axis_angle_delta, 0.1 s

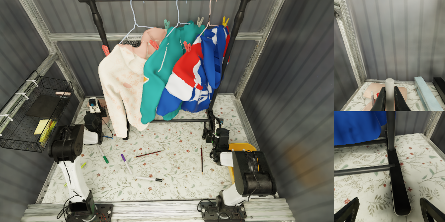R 390 -323 84, 90 -8 -43, -12 -99 -5, 92. L 547 360 168, 98 20 10, 21 -97 -11, 11. Camera -125 -58 889, 64 0 -77, -2 -100 -1

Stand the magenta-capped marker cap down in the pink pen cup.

right position: 0.0 0.0 0.0
left position: -0.4 0.0 -2.0; rotation: 0.18 0.96 -0.23 1.3; gripper: 0.0
